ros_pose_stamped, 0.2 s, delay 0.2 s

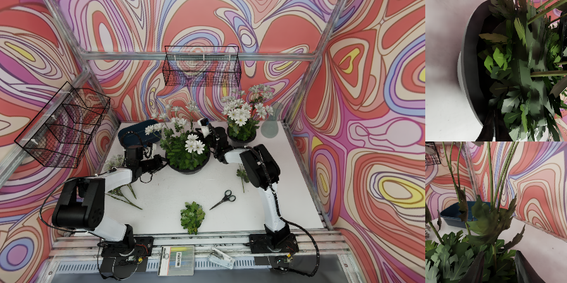R 508 39 157, 65 76 -10, 75 -65 -12, 31. L 364 176 90, 55 -64 -54, -5 -67 74, 4. Camera -145 -34 857, 64 -2 -77, -2 -100 1
right_pose: {position: {x: 0.5082, y: 0.0392, z: 0.1570}, orientation: {x: -0.690, y: -0.268, z: -0.592, w: 0.319}}
right_gripper: {position: 0.0312}
left_pose: {position: {x: 0.3641, y: 0.1758, z: 0.0897}, orientation: {x: 0.872, y: 0.095, z: 0.272, w: 0.397}}
left_gripper: {position: 0.0043}

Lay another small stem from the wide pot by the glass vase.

right_pose: {position: {x: 0.5156, y: 0.0519, z: 0.1582}, orientation: {x: -0.689, y: -0.265, z: -0.594, w: 0.320}}
right_gripper: {position: 0.0159}
left_pose: {position: {x: 0.3526, y: 0.1789, z: 0.0704}, orientation: {x: 0.886, y: 0.116, z: 0.238, w: 0.382}}
left_gripper: {position: 0.0033}
